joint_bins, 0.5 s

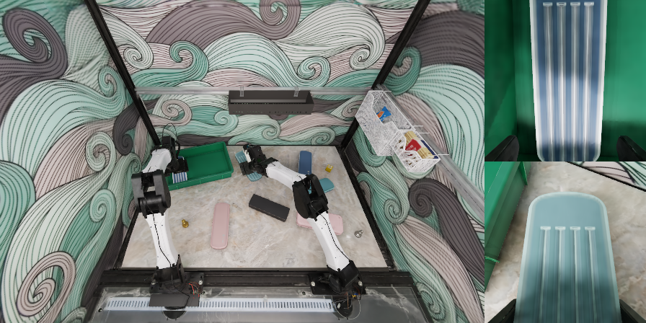R joints 31 143 117 -21 4 4, 552 26 59, 62 30 -73, 44 -90 0, 74. L joints 10 128 107 -52 -3 -7, 493 402 72, 28 10 -96, 30 -95 -1, 82. Camera -128 50 895, 65 1 -76, 1 -100 -1

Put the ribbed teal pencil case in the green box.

134 130 125 126 159 162 89 127 93 110 110 128 127 223
